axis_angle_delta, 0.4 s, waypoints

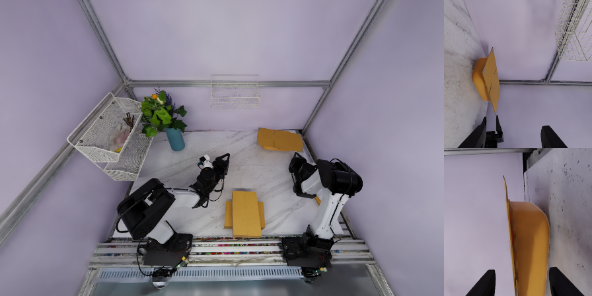R 464 -364 65, 98 -13 -15, -15 1 -99, 46. L 346 56 188, 88 -47 -4, 4 -2 100, 49. Camera -81 70 798, 63 2 -78, 4 -100 1

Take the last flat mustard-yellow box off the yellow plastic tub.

right position: 0.6 0.2 0.4; rotation: 0.19 -0.98 -0.06 1.8; gripper: 4.7
left position: 0.0 -0.4 0.0; rotation: -0.54 -0.66 0.52 0.8; gripper: 4.9
